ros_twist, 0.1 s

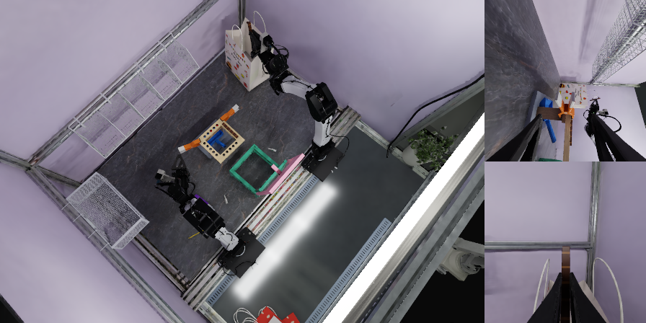R 547 -403 356, 91 -21 36, -23 -97 1, 11. L 453 186 121, 72 -68 -10, 7 -7 100, 66. Camera -11 290 1498, 18 -20 -96, -74 -67 0

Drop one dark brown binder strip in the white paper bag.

right_twist: {linear: {x: 0.000, y: 0.008, z: -0.002}, angular: {x: 0.00, y: 0.00, z: 0.00}}
right_gripper: {position: 0.000}
left_twist: {linear: {x: 0.000, y: 0.000, z: 0.000}, angular: {x: 0.00, y: 0.00, z: 0.00}}
left_gripper: {position: 0.066}
